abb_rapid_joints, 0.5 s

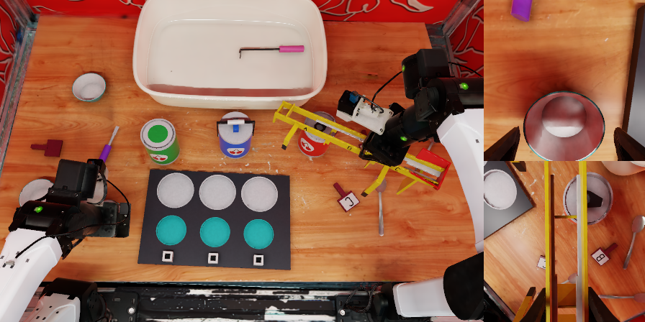R joints 4 90 84 -75 -12 -54, 303 -250 173, 13 22 -97, 85 -53 0, 36. L joints -6 57 30 -49 -2 -6, 181 286 44, 25 0 -97, -2 -100 0, 88. Camera -12 18 860, 38 -3 -93, 1 -100 3
T_ROB_R: MoveAbsJ [3.9,90.5,84.2,-75.4,-12.0,-53.9], vmax, fine, tool0;
T_ROB_R: g_MoveTo 35.7;
T_ROB_L: MoveAbsJ [-6.4,56.8,30.0,-48.8,-1.7,-5.6], vmax, fine, tool0;
T_ROB_L: g_MoveTo 87.8;

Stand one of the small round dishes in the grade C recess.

T_ROB_R: g_MoveTo 0.0;
T_ROB_L: MoveAbsJ [-6.5,57.4,28.7,-46.4,-1.9,-5.9], vmax, fine, tool0;
